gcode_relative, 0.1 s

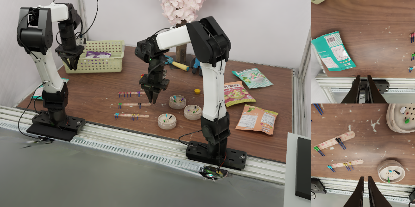R 161 -24 80, -1 9 -100, -2 -100 -9, 11. L 211 343 141, 4 0 -100, 0 -100 0, 15. Camera -916 -390 828, 79 26 -56, 31 -95 0

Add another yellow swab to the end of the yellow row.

T1 G91 G1 X8.0 Y-24.4 Z0.3 A-0.6 B-0.4 C-7.1 S11.1
T2 G91 G1 X0.0 Y0.0 Z0.0 A0.0 B0.0 C0.0 S15.9
